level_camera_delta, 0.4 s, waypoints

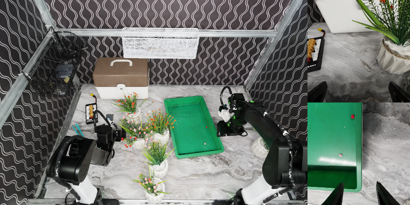R 348 778 437, -9 99 9, 99 8 13, 52. L -210 831 513, 0 42 91, 100 4 -2, 99. Camera 894, 1 77 63, 100 -1 0

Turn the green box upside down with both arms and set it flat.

R495503499497499504499 L500500500
